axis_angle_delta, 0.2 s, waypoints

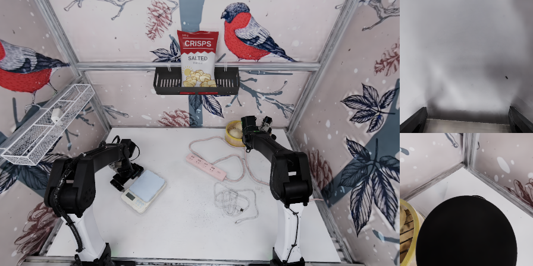R 544 -346 120, 54 -61 -58, -71 -70 8, 44. L 343 311 17, -2 6 -100, 85 -52 -5, 93. Camera -88 -37 802, 70 2 -71, 2 -100 -1

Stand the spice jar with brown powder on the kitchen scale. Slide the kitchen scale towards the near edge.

right position: -0.5 3.4 5.4; rotation: 0.31 -0.95 -0.06 4.1; gripper: 0.0
left position: -1.5 -2.0 0.6; rotation: -0.18 -0.19 0.97 9.3; gripper: 9.3
